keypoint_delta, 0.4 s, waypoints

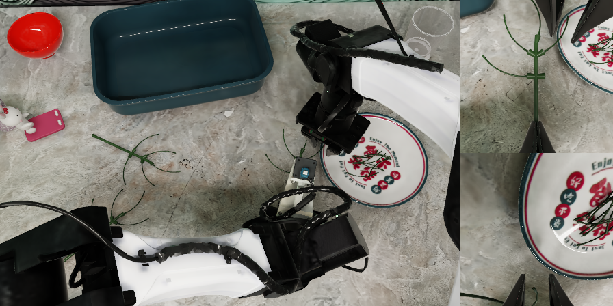R 158 651 343, 2 100 -1, 80 -2 -60, 26. L 96 666 235, 15 69 71, 97 1 -22, 4. Camera 716, -1 89 45, 100 1 0

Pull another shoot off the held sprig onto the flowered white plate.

R499499498495500503502501497 L500500500496500501505500499
